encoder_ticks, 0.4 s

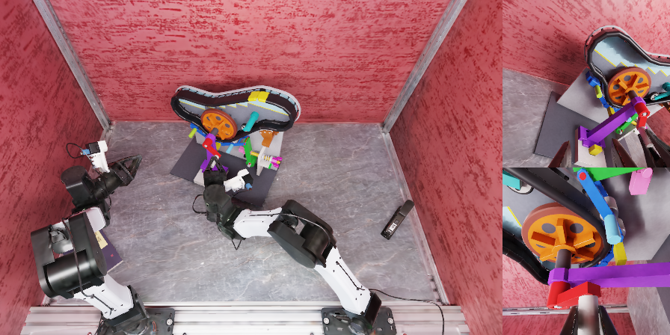R joints 56 135 84 52 50 93, 438 111 165, 99 10 2, 1 4 -100, 16. L joints 26 94 41 44 56 -33, 419 346 202, 84 -54 -9, -36 -67 65, 35. Camera -132 21 962, 57 -3 -82, -1 -100 3
2684,3588,3009,2634,2620,3101,16,2340,3116,2510,2551,2691,1667,35

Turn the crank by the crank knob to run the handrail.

2694,3627,3031,2593,2609,3105,12,2340,3116,2510,2551,2691,1667,34
